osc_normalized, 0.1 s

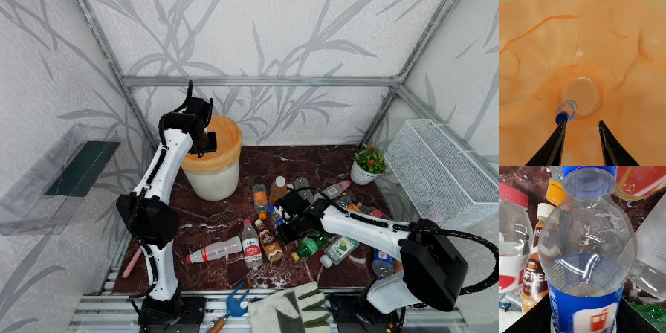R 230 -82 58, 12 22 -97, 48 -87 -14, 60. L 486 223 261, 52 1 -86, 10 -99 4, 44. Camera -49 59 795, 64 0 -77, -1 -100 0

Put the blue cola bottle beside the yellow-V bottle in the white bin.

[0.011, 0.006, 0.074, 0.011, -0.062, 0.060, 0.58, -0.031, -0.020, 0.041, -0.018, -0.026, -0.026, 0.03]
